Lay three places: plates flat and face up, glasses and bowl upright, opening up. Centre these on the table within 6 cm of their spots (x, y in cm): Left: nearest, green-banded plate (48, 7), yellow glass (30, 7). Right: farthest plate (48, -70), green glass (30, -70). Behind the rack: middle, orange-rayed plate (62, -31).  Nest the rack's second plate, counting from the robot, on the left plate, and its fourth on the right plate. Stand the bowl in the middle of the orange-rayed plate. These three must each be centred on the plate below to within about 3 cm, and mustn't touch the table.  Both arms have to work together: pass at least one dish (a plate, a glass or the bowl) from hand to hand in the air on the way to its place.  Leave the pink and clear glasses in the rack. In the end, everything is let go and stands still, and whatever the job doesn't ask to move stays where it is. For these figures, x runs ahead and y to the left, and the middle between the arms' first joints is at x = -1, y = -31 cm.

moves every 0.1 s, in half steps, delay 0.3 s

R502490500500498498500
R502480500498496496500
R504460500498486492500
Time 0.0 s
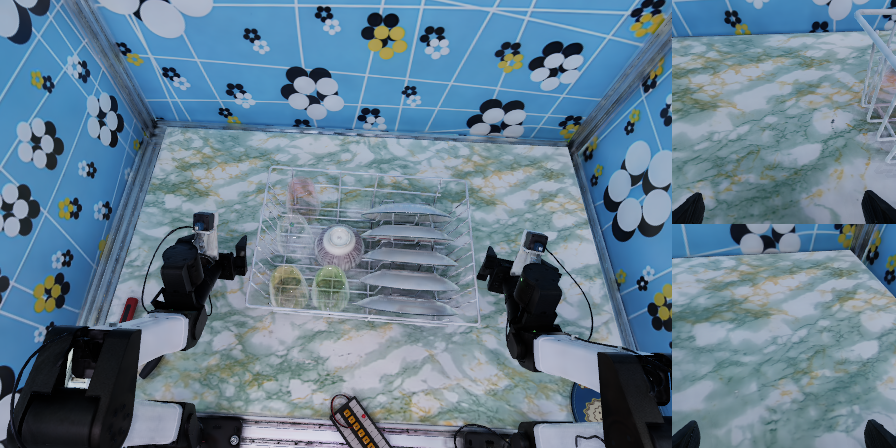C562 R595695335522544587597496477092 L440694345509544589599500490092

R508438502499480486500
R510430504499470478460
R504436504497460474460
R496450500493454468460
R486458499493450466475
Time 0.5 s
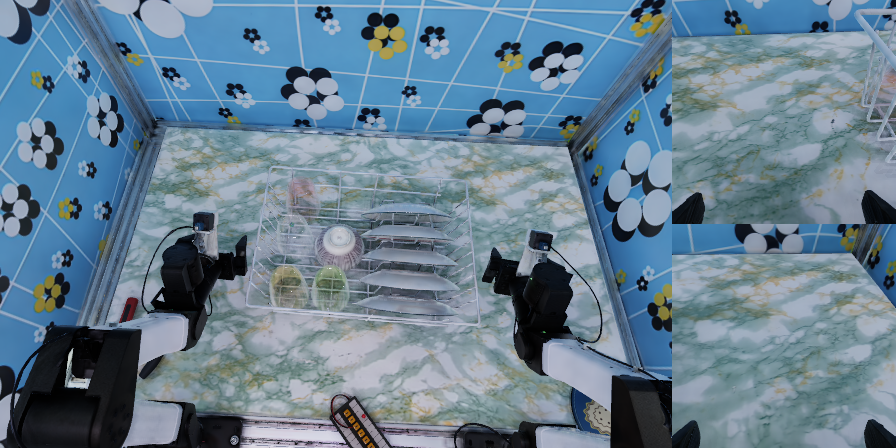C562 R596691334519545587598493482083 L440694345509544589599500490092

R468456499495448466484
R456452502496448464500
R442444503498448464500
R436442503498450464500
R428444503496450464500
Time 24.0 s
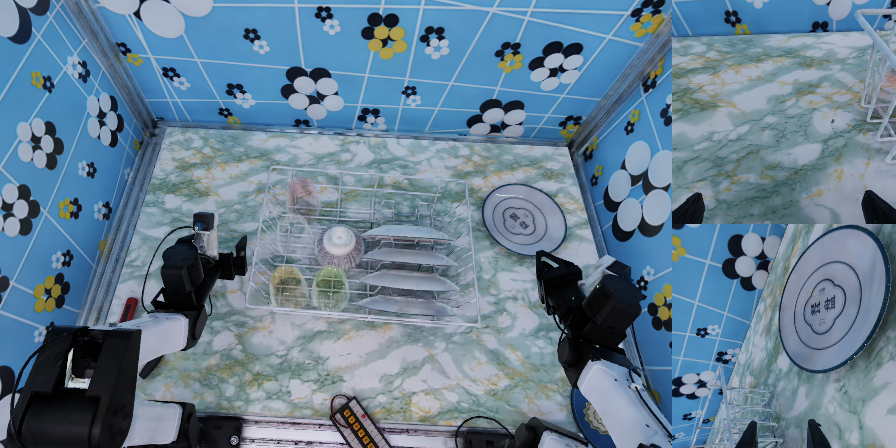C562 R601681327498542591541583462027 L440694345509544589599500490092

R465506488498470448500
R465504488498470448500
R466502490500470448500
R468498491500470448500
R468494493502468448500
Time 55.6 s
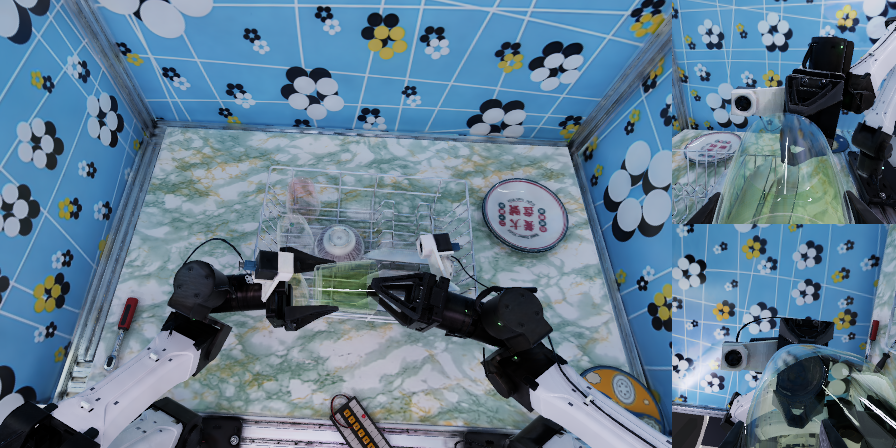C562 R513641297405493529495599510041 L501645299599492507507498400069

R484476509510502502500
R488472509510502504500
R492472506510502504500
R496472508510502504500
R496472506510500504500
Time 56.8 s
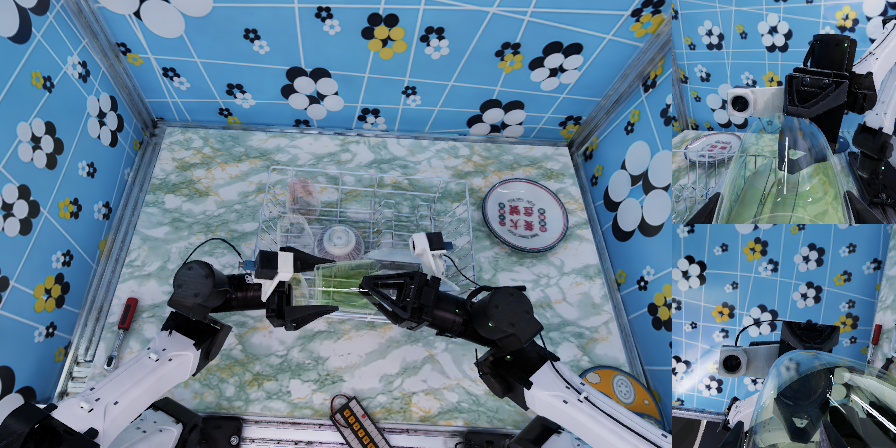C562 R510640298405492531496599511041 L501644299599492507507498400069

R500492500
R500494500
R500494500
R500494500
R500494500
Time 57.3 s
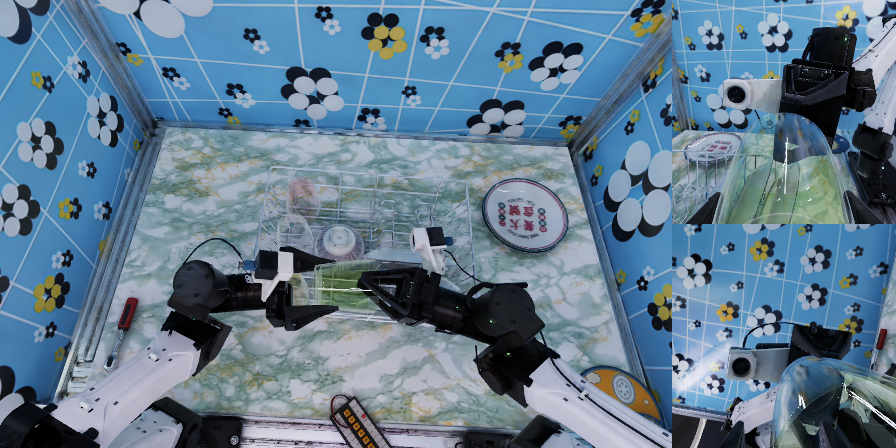C562 R510637298405491531495599514041 L501644299599492507507498400069

R500494500
R500494500
R500494500
R500496500
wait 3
R500498500502500500460
R500498500502500500460
R500498500500500502481
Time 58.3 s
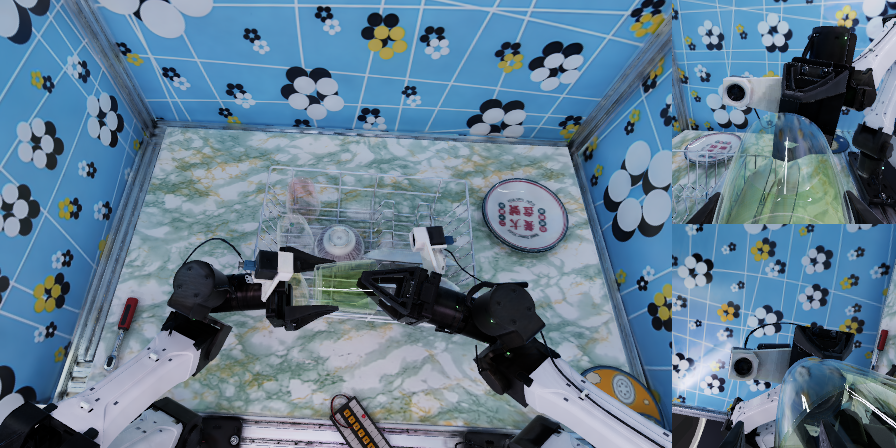C562 R510637298405490531495599515041 L501644299599492507507498400069

R500502498494498502493
R500502498494498502493
R500502498494498502493
R500502498494498502493
R500502498494498502493
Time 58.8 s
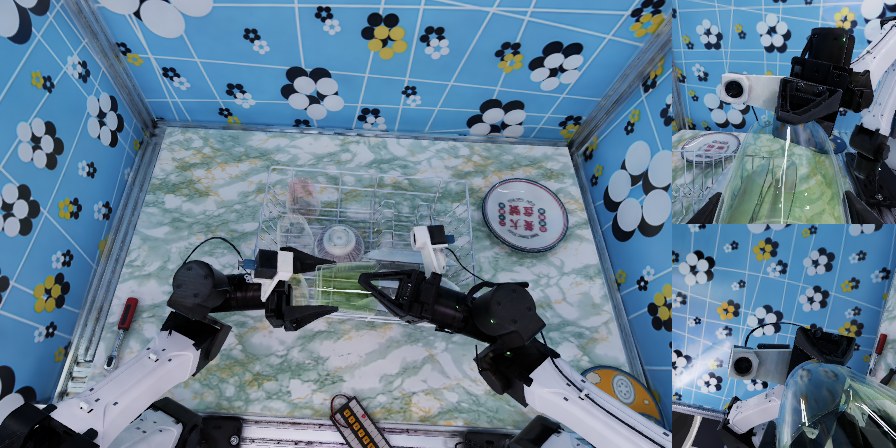C562 R510636299405490531495598518007 L501644299599492506506497400069

R500502498492498502493
R500502498492498502493
R500502498494498502493 L500502502502498500519
R500502498494498502493 L500502502502498500519
R500502498494498502493 L500502502500498500517
L500504500494500500500
R500498496 L500504498490502500500
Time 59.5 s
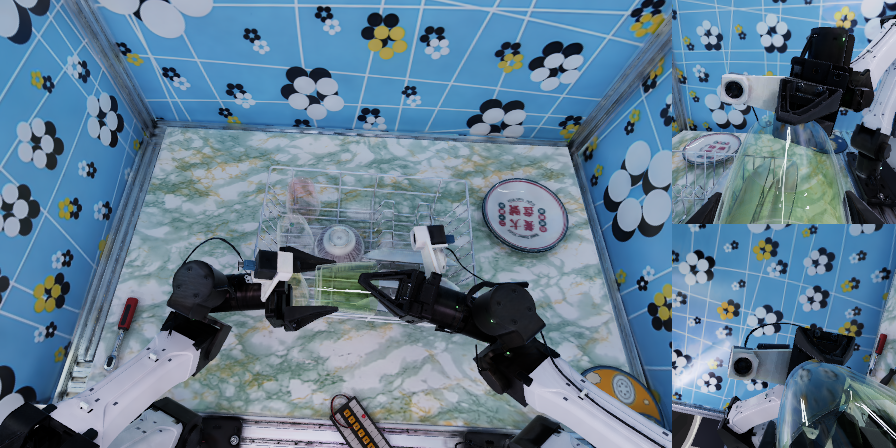C562 R510637299405490531495598517007 L501644299599492507507499400078

R500498496 L500504498488502501500
L498504498488502501500
L494504496486502501500
R504498498 L478502495486504501500
R508498498 L462500494486504501500
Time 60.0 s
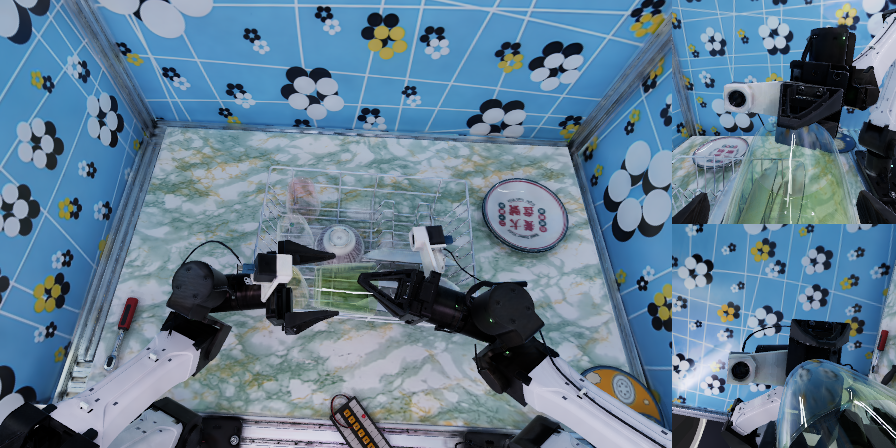C562 R510637299405490531494599514007 L501644300599491508508504400086

R526502503502502498493 L452504496488502505500
R540504508504502496493 L450510494488502509500
R563508519507506488493 L470526499489498515460
R571516527507506480493 L492542502491496520460
R557524522505504478493 L506546504487496521460
R553520526505504474493 L518548509489492525480
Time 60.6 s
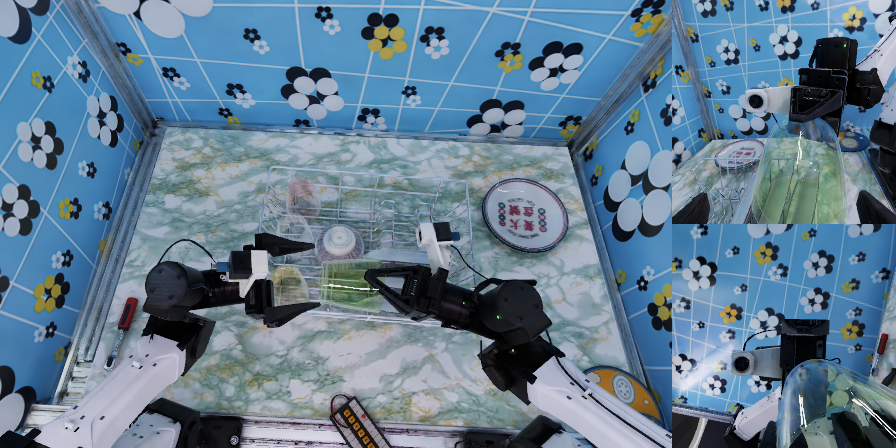C562 R512636300406489531494599516007 L494640302599490512513510401086

R555510532509506470493 L529550515491488528490
R553500530513506469493 L531550515493486528500
R562500533512508465493 L531554517493482532500
R565508529510508462493 L531558517494478534500
R559512523508506464493 L527550515493480532500
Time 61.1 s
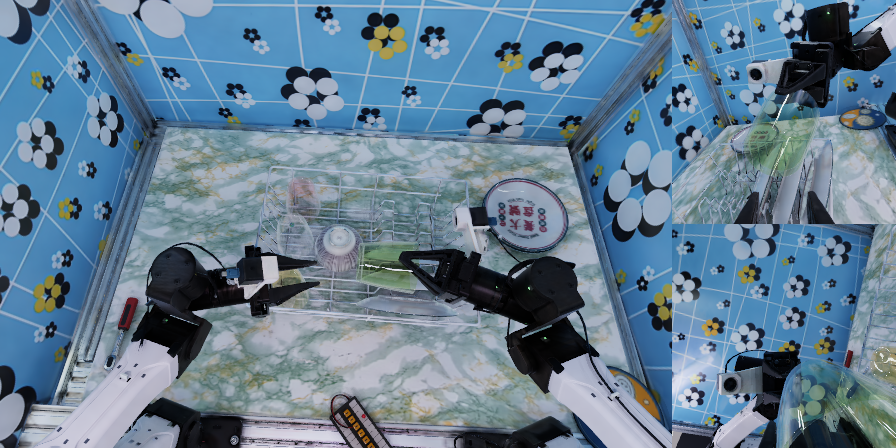C562 R525638308408498538506598519007 L494643303598499518518520404028

R565520523504508462493 L525548517496478534500
R567530523502508458493 L525548519498476536500
R557532518498506462493 L523546515495478532500
R563536515498506460493 L525550517496476534500
R567542511496506456493 L525554521496474538500
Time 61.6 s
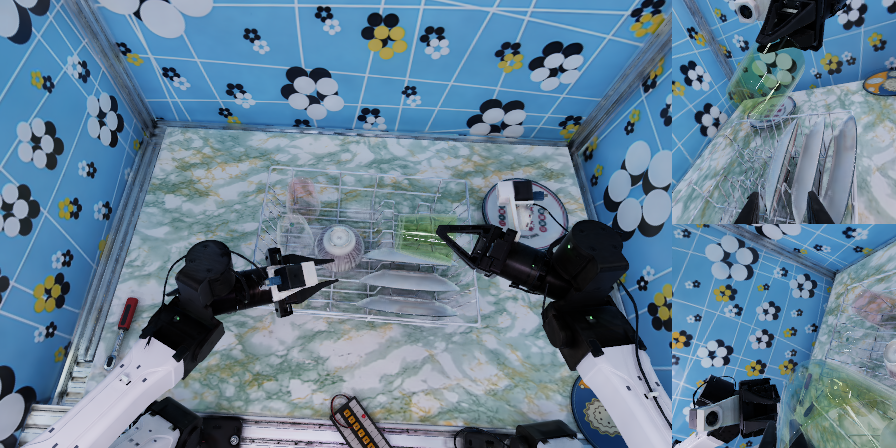C562 R541634318414513550530591529007 L501648307594516531524533409028

R554538506494504464493 L521544517493478530500
R562544503492504460493 L519544519497476532500
R566554499490504454493 L521546519500472536500
R550546498490502464493 L519538511497478528500
R556554492488502460493 L519540513499476532500
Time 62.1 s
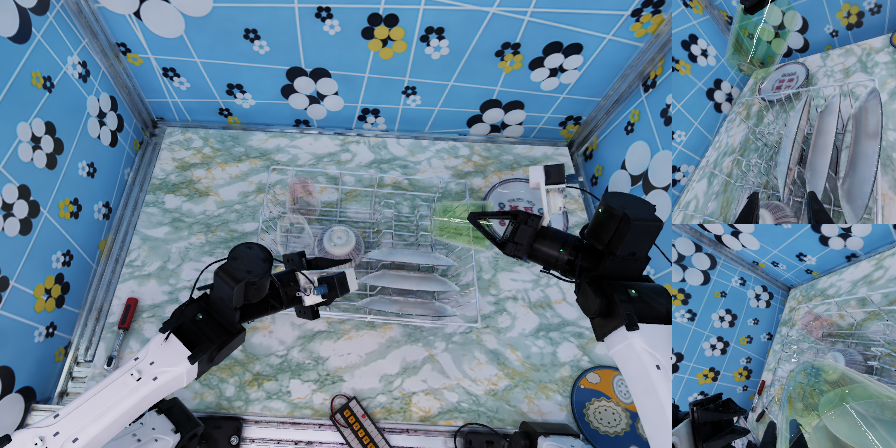C562 R554636324424530557552580528007 L508653309585532543526546415028

R559564485484502457493 L517542515501472534500
R547550486486500465493 L515536511497476528500
R553558482484500461493 L520542509499476530500
R555566478480498457493 L519546515503472532500
R543554478483498467493 L517540513501476526500
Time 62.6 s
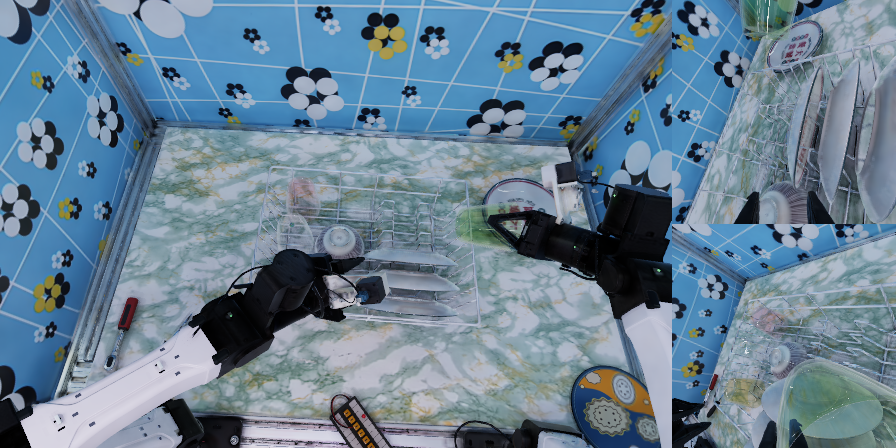C562 R564642327434546559569568525007 L513657312572543554525557421028

R549562476480498463493 L519542513501478524500
R553568470478496459493 L517540519503478522500
R543556472479496467493 L517532517501482514500
R549560470476496463493 L514534509498486510500
R553564468476496459493 L509528512496486506500
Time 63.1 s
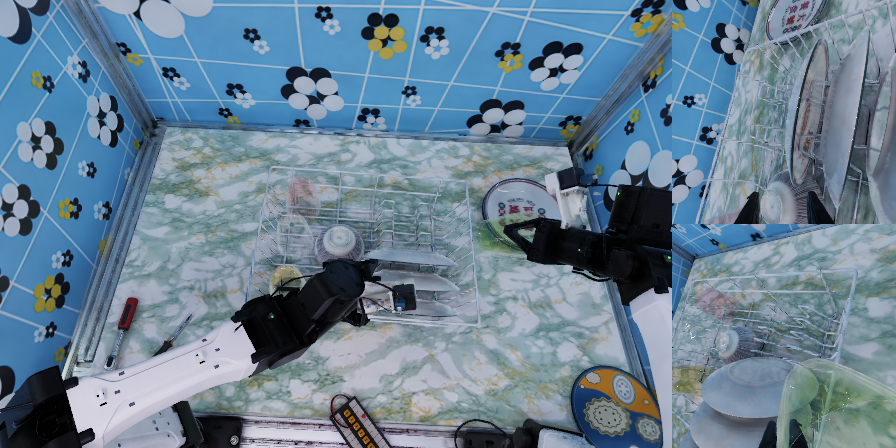C562 R575652326449565557585549520007 L519663314556552564519567429028

R543552470481496467493 L508520508496490502500
R551560466476496465493 L508516502494492498500
R556568461474496461493 L504514496492494496500
R544562462475498469493 L504512494492494494500
R546572458473498467493 L506512494492494494500
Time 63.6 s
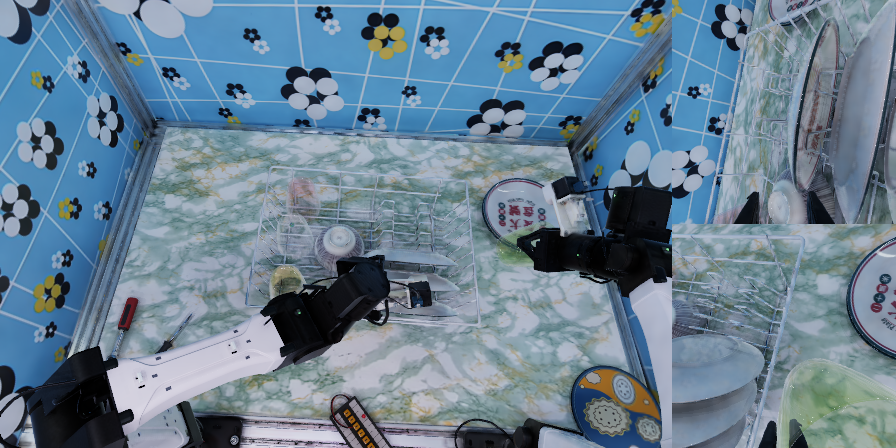C562 R584661325466578552594529518007 L522666317548554569516572433028

R544576456471498467493 L506512494490496494500
R544576456471498469493 L506512494490496494500
R538570462475498473493 L506512494490496494500
R533560467479498477493 L506514494490496494500
R529552469481498481493 L506514494490496494500
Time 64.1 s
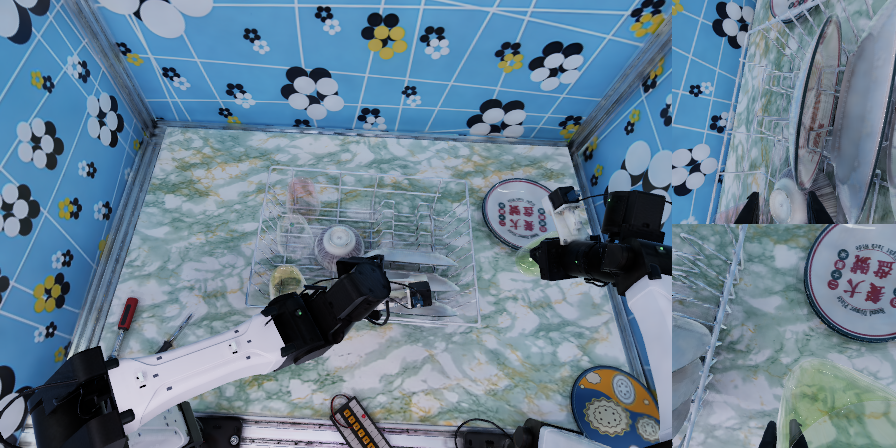C562 R592668323482587546598511517007 L522666317547554570516573433028

R523548471483498485493 L506514494490496494500
R519544471483498487493 L506514494490496494500
R513538471484498491493 L506514494490496494500
R511536471484500493493 L504514494490496494500
R509536472486500495493 L504510494492496494500
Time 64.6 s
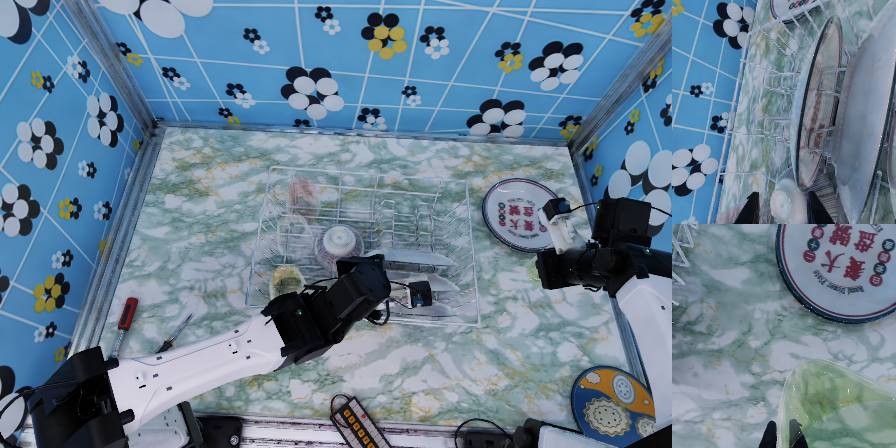C562 R597676321494591541598498518007 L522666317547553570517573434028

R509540470484500495493 L502508494494498496500
R507540470484498495493 L502506494494498496500
R505532472486498497493 L502506496
R503528472486498499493 L502506496
R501526472486500501493 L502506496
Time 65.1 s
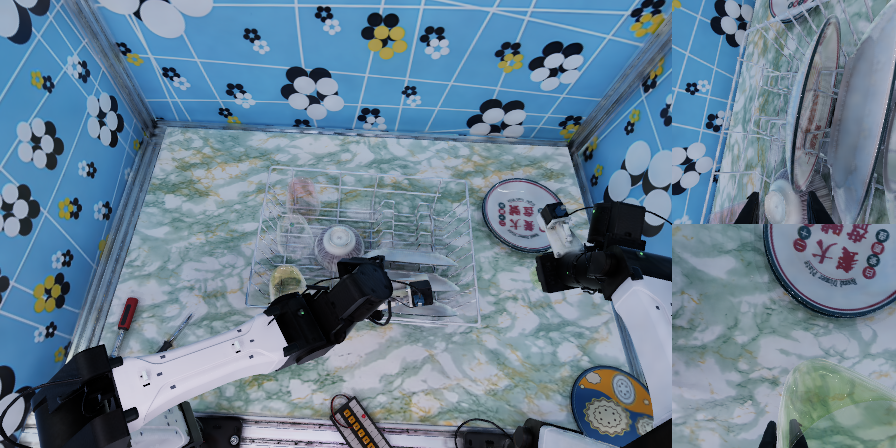C562 R600679320500592539598493518007 L522667317547554570519571432028

R501524472486500501493 L500506496
R499526472484500501493 L500506494
R499526470484500501493 L500506496
R499526470484500501493 L500506496
R499524470486500501493 L502506496
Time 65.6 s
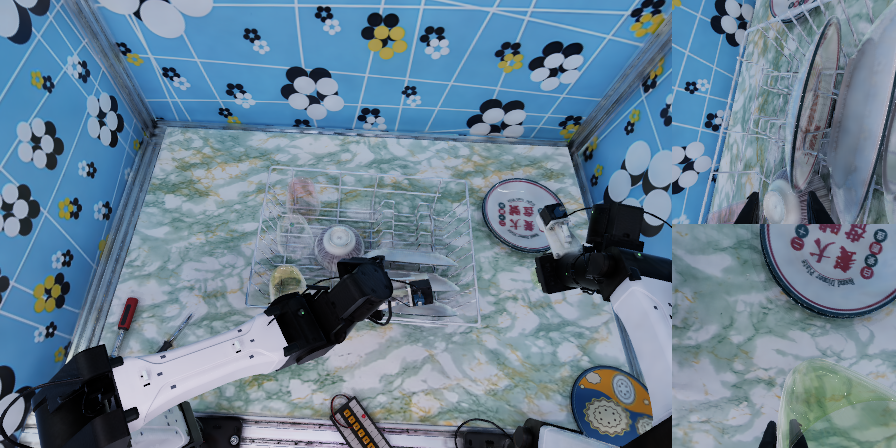C562 R600680321501592539598491519007 L522667317547554570520571432028

R499524470486500503493 L500506496
R497524470486500503493 L500506496
R499524470486500503493 L500504496
R499524470486500501493 L502504496
R499524470486500501493 L500506496
R499524470484500501493 L502504496
R497522470486500501493 L502504496
R497522470486500503493 L502504496
R497522470486500503493 L502504496
R497522470486500503493 L500504496
R499522470486500501493 L500504496
R499522470486500501493 L500504498
R499522470486500501493
R497522470486500501493
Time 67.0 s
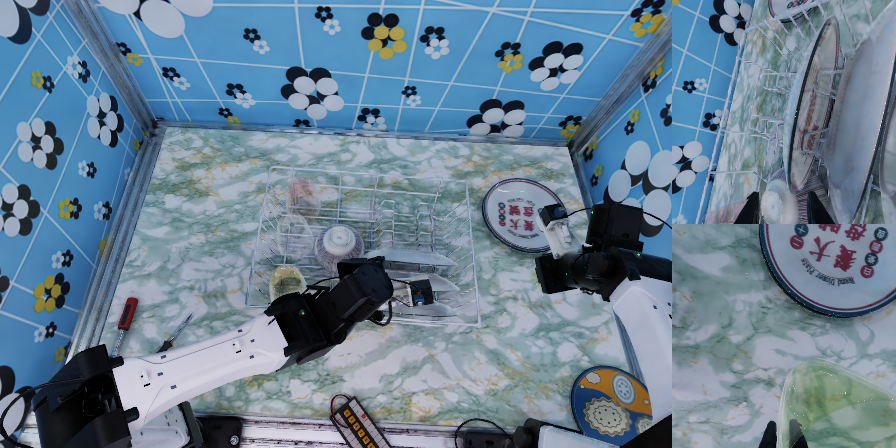C562 R600681321501592539598491518007 L522668317547555569520570431028

R497522470486500501493
R497520474486500503493
R497516476488500503493
R497516476488500503493
R497522474486500503493 L500504500
R497528474484500503493 L502504504
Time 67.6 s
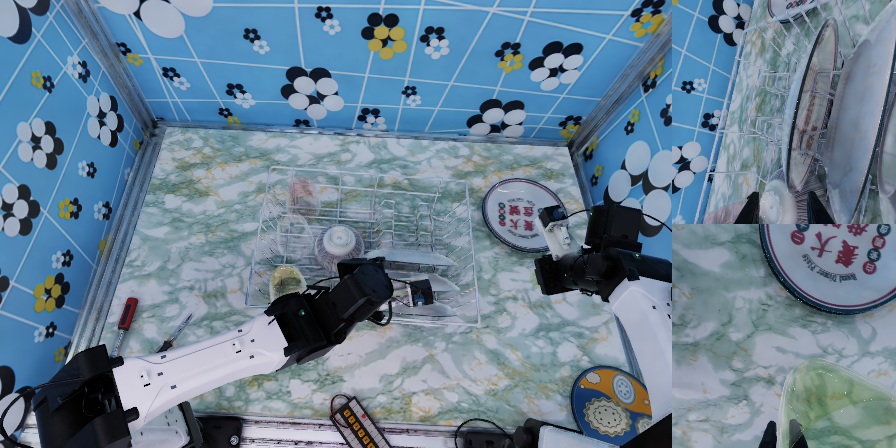C562 R600681320501592538598491518007 L522668317547555569520569431028

R497544472480500503493 L506508508
R497560470476502503493 L509508514
R497570470476502503493 L513506519500502500500
R499570474478502503493 L515502525
R499560478484502503493 L517502527
R499552482488502503493 L515502529
R497544482492502500493 L517500529506502496500
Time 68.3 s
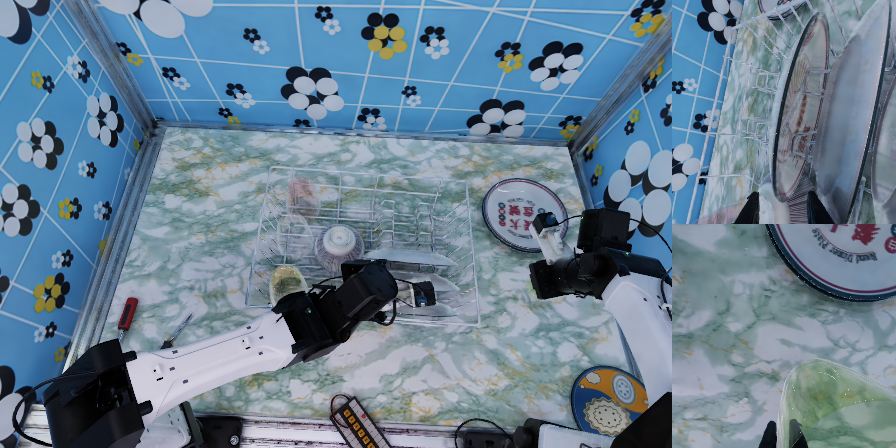C562 R600688318500595531598494519007 L524671317547558567518568429028

R497540484492502500493 L517498531506502496500
R497534482492502500493 L519496531506502496500
R499528484492502502493 L517496529506502496500
R499522482490502502493 L513494523506502496500
R497518480490502502493 L511492522506502496500
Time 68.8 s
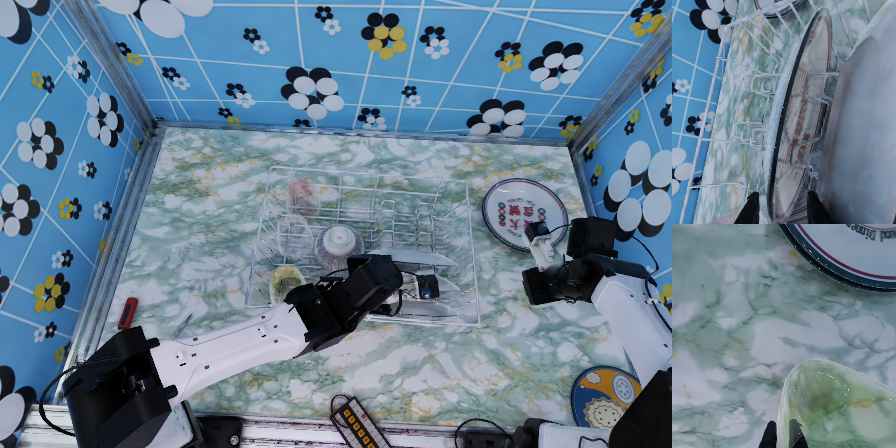C562 R600695318500596529598494519007 L526674320546559566518567428028

R497516478490502502493 L511492522506502498500
R497516478490502502493 L511492522506502498500
R497516476490502502521 L509492524506502498500
R495516476488502503521 L507492526506502498500
R495516474488502503517 L507492524506502498500
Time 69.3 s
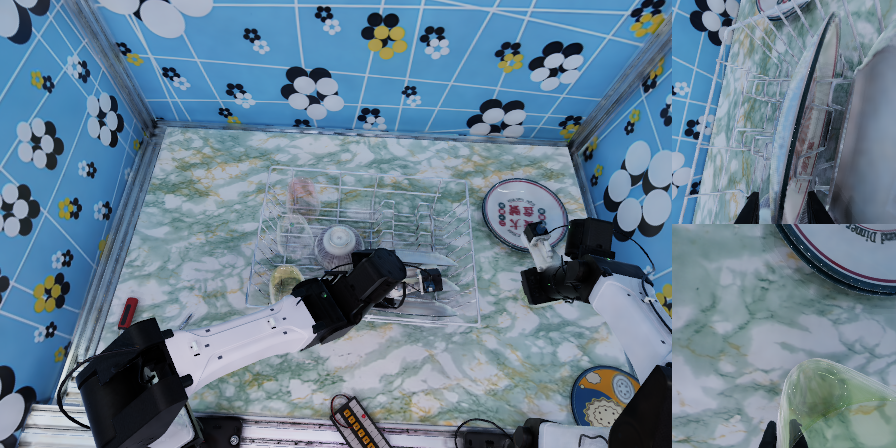C562 R601697319500595530598494519007 L529676324547558566519567428028

R495516474488502503500 L507490522508500498500
R495516474488502503500 L507486516508500498500
R495516474488502503500 L505486514508500498500
R495516472488502503500 L505486514506500498500
R497516472488502503500 L503486514506500498500
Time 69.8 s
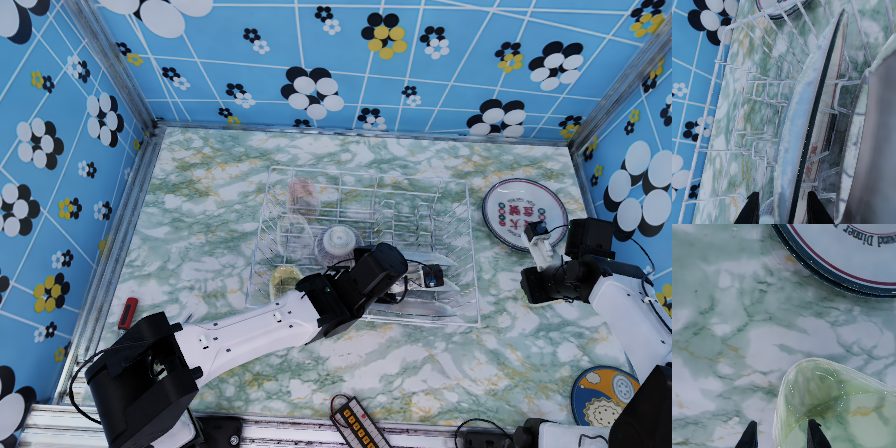C562 R601697319501595531598493519027 L529677326547559566518567428028

R497516472486502503500 L503486512506500498500
R495516472486502503500 L501490512506502498500
R495516472486502503500 L501490512506502498500
R495516472486502505500 L501490512506500498500
R495516472486502505500 L501490512506500498500
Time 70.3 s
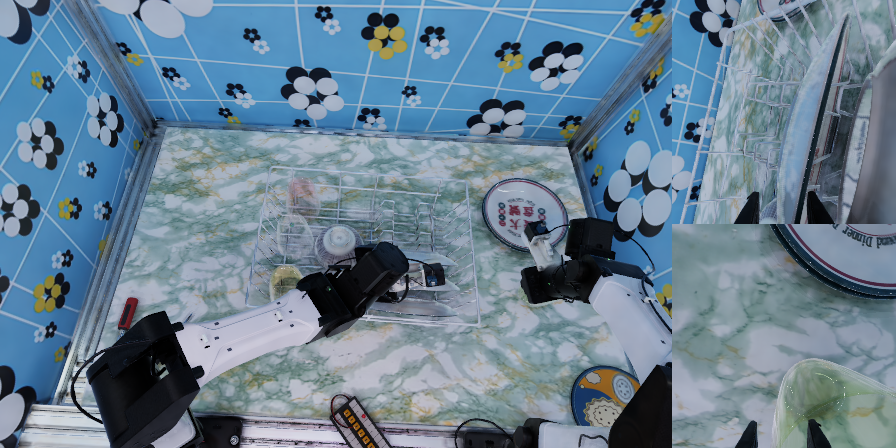C562 R601697319501595531598493519027 L530676326547558566518567428028

R495516472486502503500 L501490512506500498500
R495516472486502503500 L501490512506500500500
R495516472486502503500 L501490512506500500500
R495516472488502503500 L501490512506500498500
R495516472486502505500 L501490512506500498500
R495516472486502505500 L501490512506500498500
R495516472486502503500 L501490512506500500500
R495516472486502503500 L501490512506500500500
R495516472486502503500 L500490510506500500500
R495516472486502503500 L500490510
R495516472486502505500 L498490510
R495516472488502505500 L500490510
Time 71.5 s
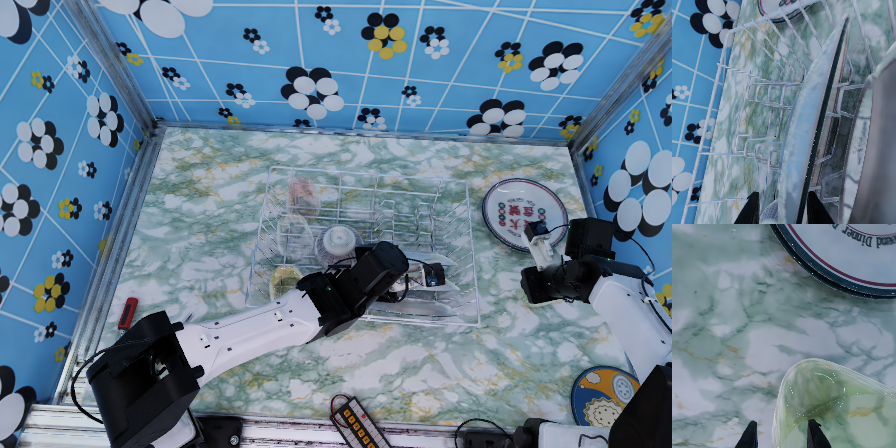C562 R601697319501595531598493519027 L530676326548558566518567428028

R495516472488502505500 L500490510
R495516472486502503500 L498490510
R495516472486502503500 L498490510
R495516472486502503500 L500492510
R495516472486502503500 L498492510506500498472
R495516472486502503500 L498490510506500498472
R495516472488502505500 L498492510504500498490
R495516474488502505500 L502494504502500498495
R495516474488502505500 L502492504502500496495
R493516474488500503500 L502490502502500496495
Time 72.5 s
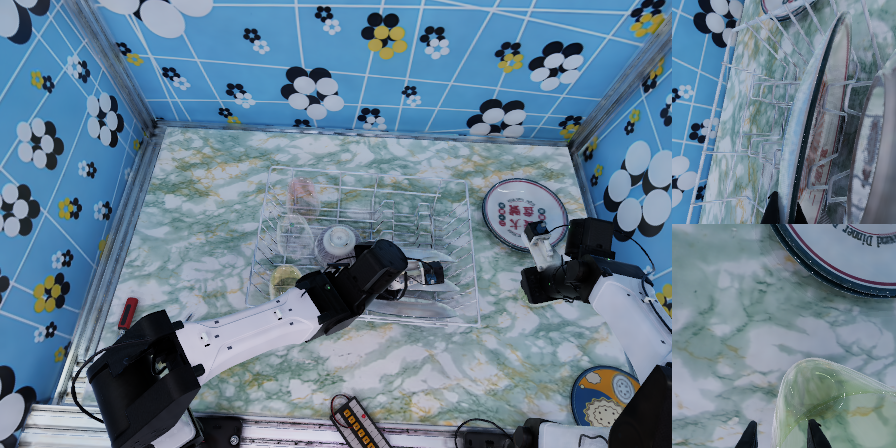C562 R601697319501595531598493519027 L529676327547557567518568429005

R493516474488502503500 L502492504
R495516474488502503500 L502492502
R495516472488502503500 L502488504
R495516474488502503500 L502484504
R495516474488502505500 L502472504
R495516474488502505500 L502458504
R495516474488502503500 L502434504
R493516474488500503500 L504410506504500494495
R495516474488502503500 L506382506506500490495
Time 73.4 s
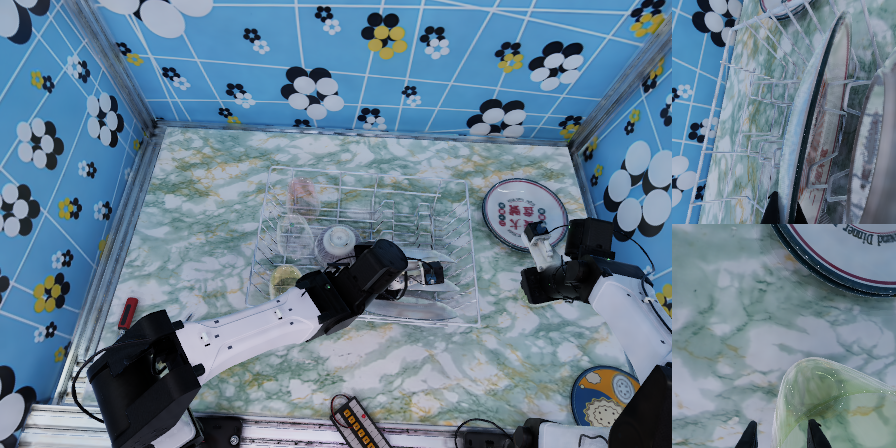C562 R601697319501595531598493518027 L529676327547558567517568429005

R495516474488502503500 L506362506507500488495
R495516474488502503500 L506372506509500486495
R495516474488502505500 L502362506511498481495
R495516474488502505500 L498352508511496481495
R495516474488502503500 L498352508513496479495
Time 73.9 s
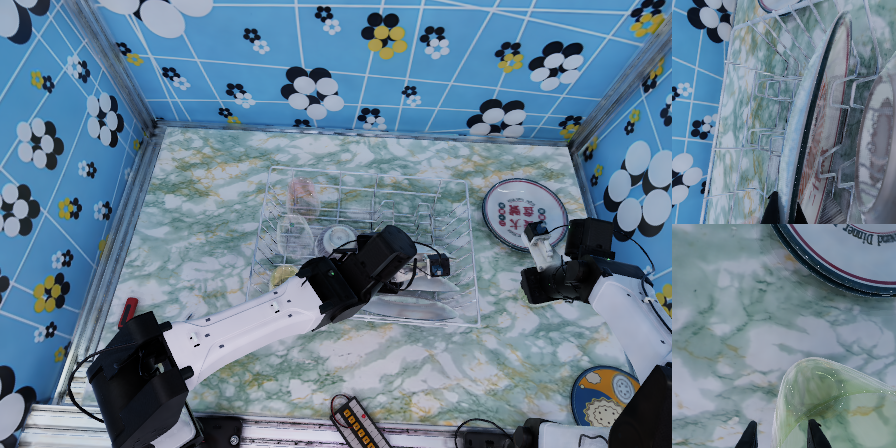C562 R601697319501595531598493518027 L529669328543563564513566426005

R493516474488500503500 L493342516511492473495
R495516474488500503500 L483342521509488470495
R495516474488502503500 L481360519509488470495
R495516474488502503500 L465366534506478462495
R495516474488502503500 L452376544502472456495
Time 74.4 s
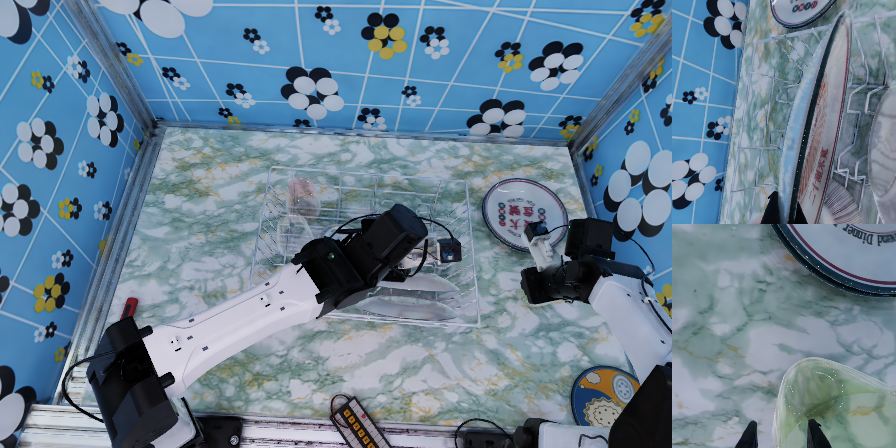C562 R601697319501595531598493518027 L530656328543564563513565425005

R495514474488502505500 L438382553500464448495
R495516474488502505500 L432380557501460440495
R495514476488500503500 L432382555503460436495
R495514478490500502500 L434388549505460434495
R495512480490500502500 L434402547505462434495
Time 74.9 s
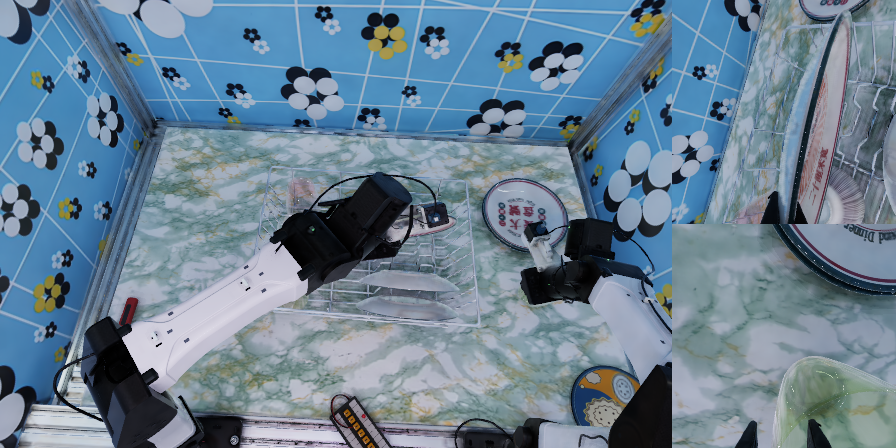C562 R601697319501595530598493518027 L523650334540565564527559424005

R495510480490500502500 L436412549505462434495
R495500480490500502500 L436414553507462434495
R495492482492500502500 L438408555509460434495
R497474484492500502500 L438402553513460433495
R497454488 L436398553515462433495
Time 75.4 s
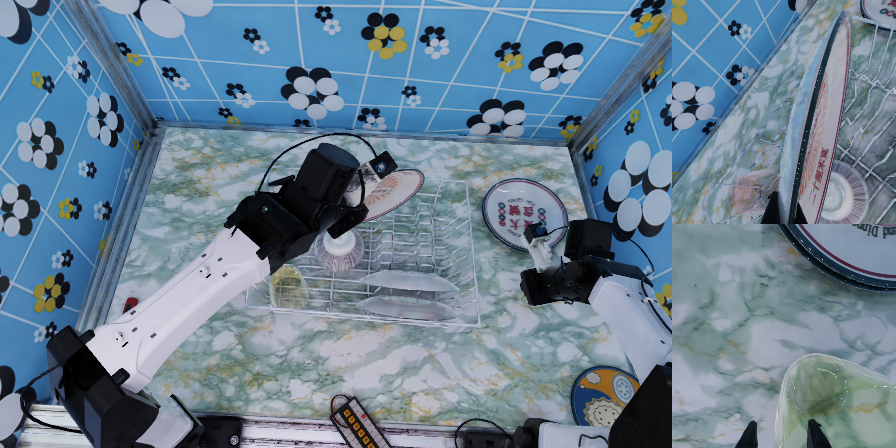C562 R601698318501596529598494518027 L506647345536563569562539432005

R500434492 L434400551517462433495
R498424490 L432400553517462435495
R495440486 L458400538522474447495
R485444485 L460400538522474449495
R473444485492496502500 L452404540522472447495
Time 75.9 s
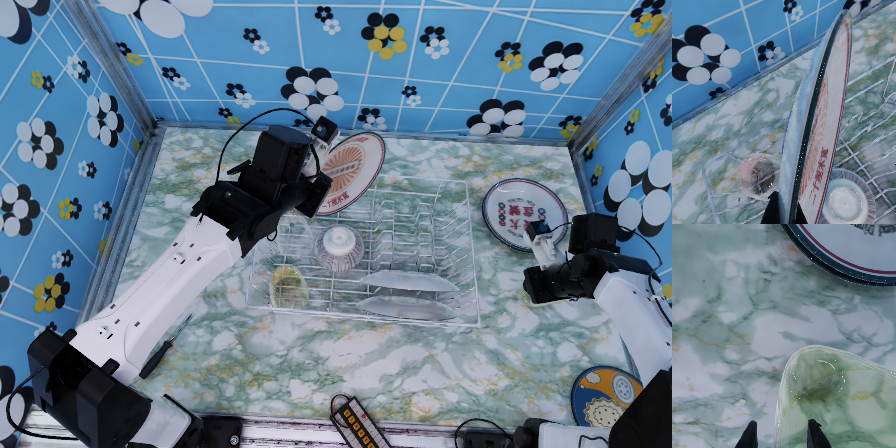C562 R601693317500596527598495518027 L490648355530562572586515451005

R477450489494498502500 L465406534522480455495
R458452500494494502519 L452408540522476455495
R440460505492492504519 L444410545522472453495
R446468504492492504510 L460412538524478459495
R440478509490492504518 L456416542522476459495
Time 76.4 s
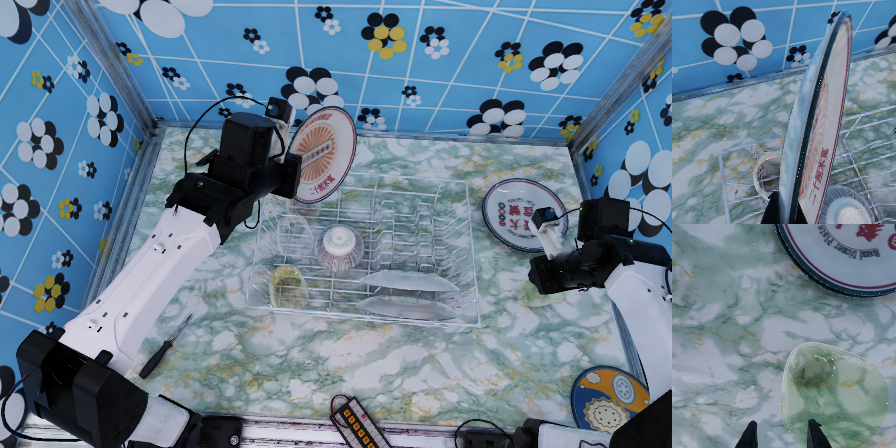C562 R599683318500596527598495520032 L479647361527561574595496469005

R434490509488492505518 L452422546522476459495
R432492509488492505509 L458424546522478461495
R427490513490492504500 L450432550522476461495
R427488515490494502500 L446438554520474459495
R435490513492494502500 L454436552522478463495
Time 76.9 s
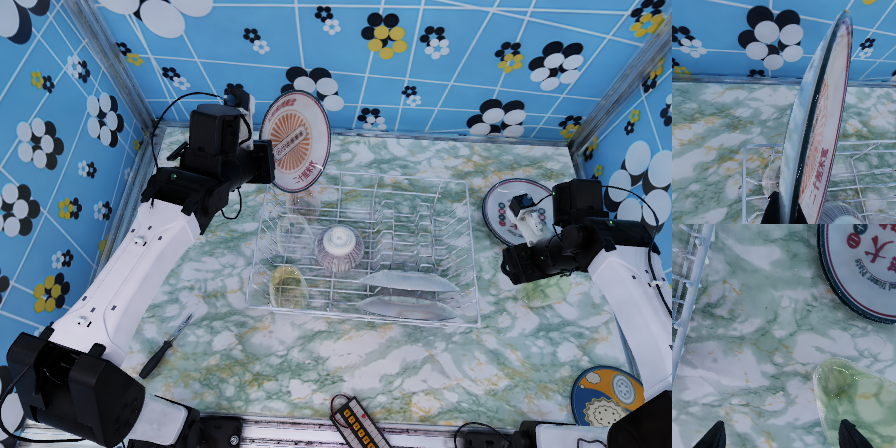C562 R586678322496597525596497528063 L467647365523561576597478488005

R431490513492494502500 L450440552522478463495
R430490511492494500500 L448442552524476463495
R435490513492494500500 L454438550526480465495
R431492513492494500500 L448446550524478465495
R432494511492496500500 L444458551522478465495
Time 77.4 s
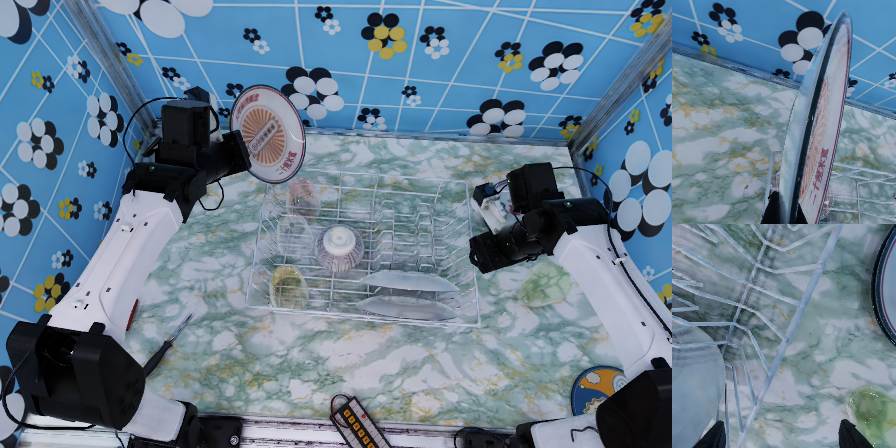C562 R572677327492597522594499535063 L454651370518563575592463509005

R436494511492496500500 L452462546523480467495
R432494511494494500500 L448472546521478467495
R430494511494494500500 L448478544521478467495
R436494509494496498500 L454476542523482469495
R430496509494496498500 L454486544521480467495
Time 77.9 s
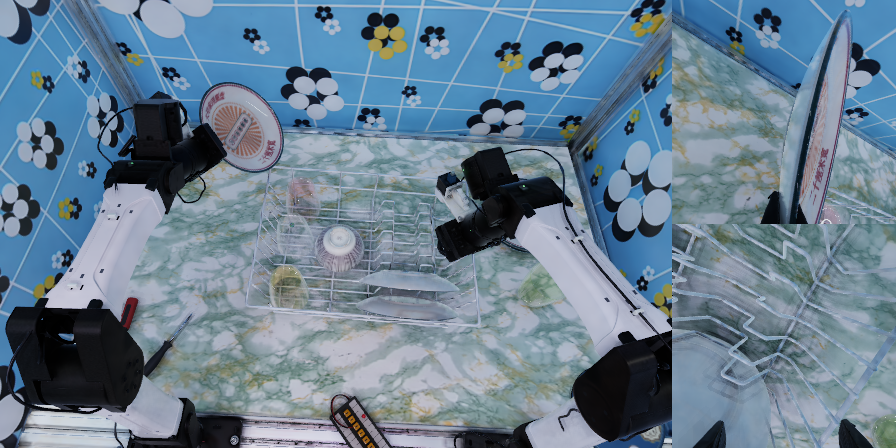C562 R558676331490597520591501541063 L442655375515564576582450526005

R428498509494496498500 L456490546520480465495
R436498507496496498500 L466484546523484469495
R432500505496494498500 L476490549523486467495
R430500505496494498500 L486494553524486465495
R436500507 L496486552527488467495
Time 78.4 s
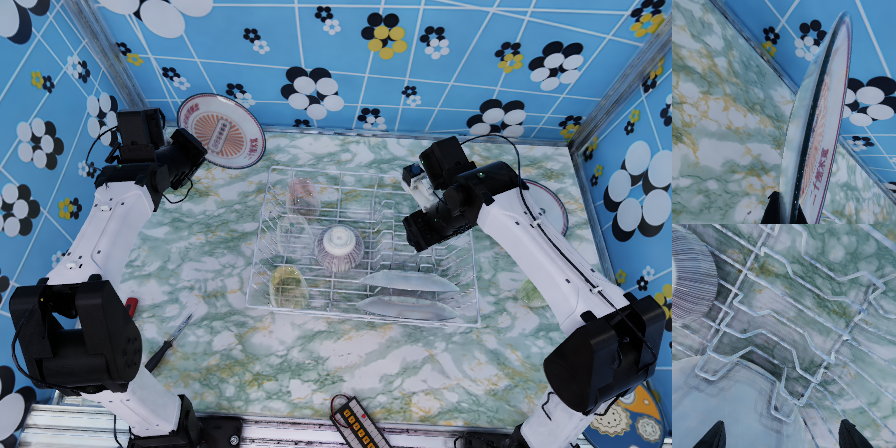C562 R541675336488597520589502546063 L430666379513566574564437544005

R434502507498496498500 L514492555526490465495
R432504505498496498500 L529492561526492463495
R438502505 L535484563529496467495
R438504503498496498500 L545486560529498467495
R442506501498496496500 L561486557529502469495
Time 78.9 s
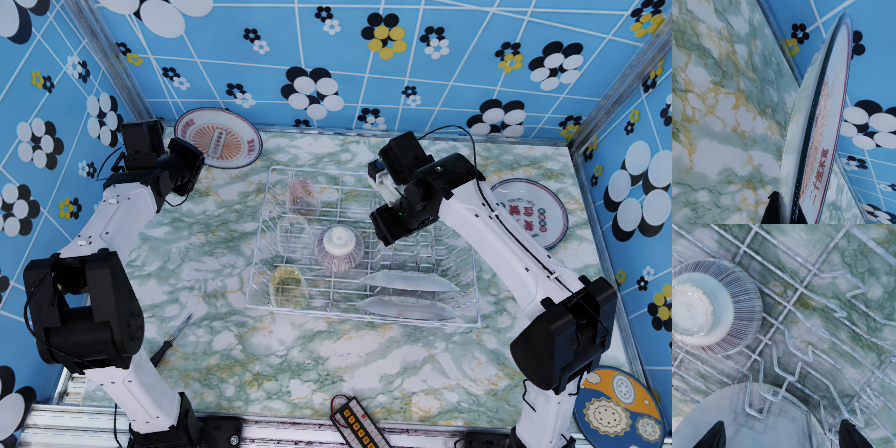C562 R528676339486597520587502550063 L427677383516567573547430554005

R442506503498496496500 L569484557529504471495
R458506498 L558472549529506477495
R466508496498498496500 L548468542529504481495
R476506493 L536462540531504483495
R474504497500498496500 L530460539531504485495
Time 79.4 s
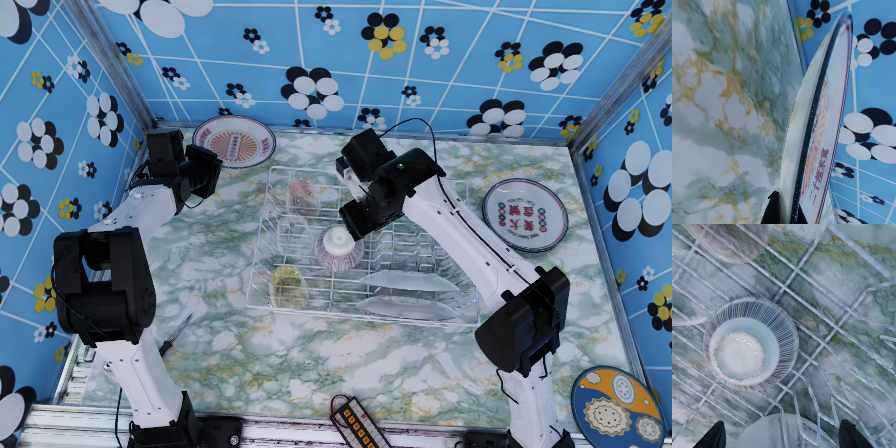C562 R514676343484596522584502554063 L433690389523564573529424558005

R474504495 L530462537531504487495
R480506493 L529460533530506489495
R486506493498498496500 L529454531530506491495
R490506492 L525448531530506493495
R492506492 L521448529530506495495
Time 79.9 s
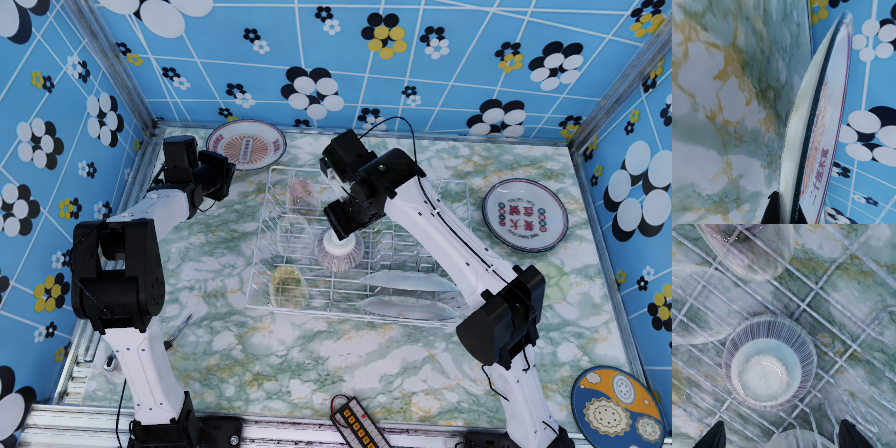C562 R506677344483596523583501555063 L439697392528562573520422559005

R488504495 L521450529530508495495
R486506495498498498500 L519456527528508495495
R490506490 L519454525528508495495
R496506490 L517448523528506497495
R498504490 L517440523528506497495
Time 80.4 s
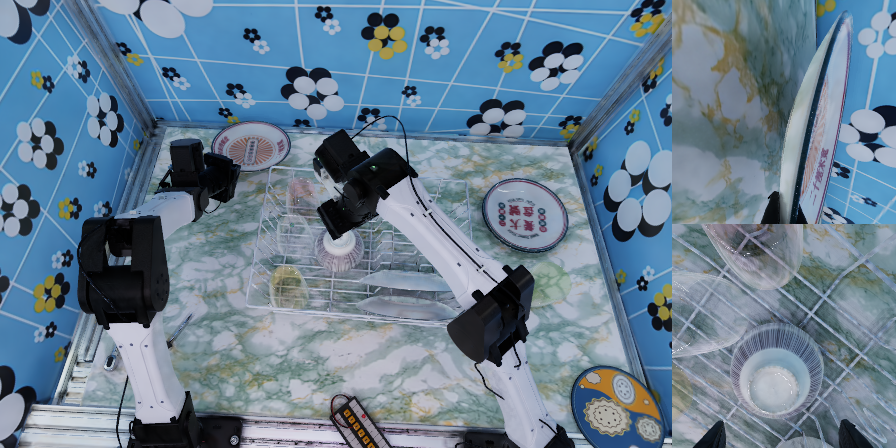C562 R503678344483596523583501556063 L441700393529561574518421558005

R500504490 L515436525530508497495
R500504492 L513436525530508499495
R500506492 L513436525530506499495
R500504492 L513436523528506499495
R500506492 L513438523528506499495
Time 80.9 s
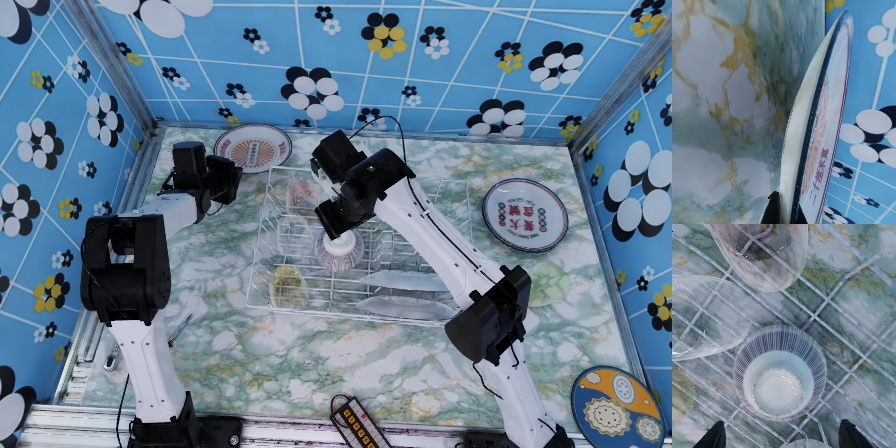C562 R502678344483596523583501556063 L442702393530561573517421559005

R500506490 L513438523528506499495
R500504492 L513438523528506499495
R500504492 L511438524528506499495
R500506492 L511438524528506499495
R500506492 L511438524528506499495
R500504492 L511438524528506499495
R500504490 L511438524528506499495
R500504492 L511438524528506499495
R500504490 L509440522526506499495
R500504492 L507446520522504499495
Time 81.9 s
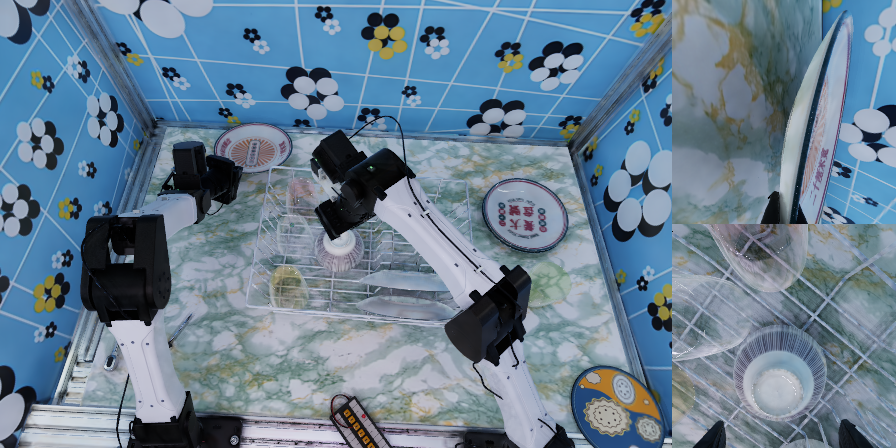C562 R502678344483596523583501556063 L442701393530560574517420558005

R500504490 L505450518520504499495
R500504492 L503454516518502501495
R500506490 L503454516518502501495
R500504492 L503454516516502501495
R500504492 L503456516516502501495
